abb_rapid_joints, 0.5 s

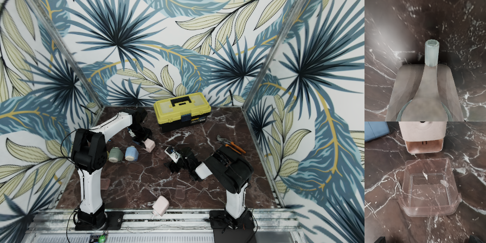R joints 39 111 34 44 -16 -9, 297 1 14, 44 73 -53, 85 -53 -3, 75. L joints -18 124 101 -68 16 -78, 378 135 59, -13 -26 -96, 87 -50 1, 53. Camera -42 -63 801, 62 -2 -78, -1 -100 1
T_ROB_R: MoveAbsJ [39.0,111.0,33.5,43.8,-15.7,-8.8], vmax, fine, tool0;
T_ROB_R: g_MoveTo 75.4;
T_ROB_L: MoveAbsJ [-17.8,124.4,100.6,-67.8,16.2,-78.2], vmax, fine, tool0;
T_ROB_L: g_MoveTo 53.2;

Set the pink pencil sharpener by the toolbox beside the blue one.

T_ROB_R: MoveAbsJ [38.7,111.7,33.6,48.9,-17.1,-10.0], vmax, fine, tool0;
T_ROB_R: g_MoveTo 76.2;
T_ROB_L: MoveAbsJ [-17.8,124.5,100.6,-67.8,16.2,-78.2], vmax, fine, tool0;
T_ROB_L: g_MoveTo 12.7;
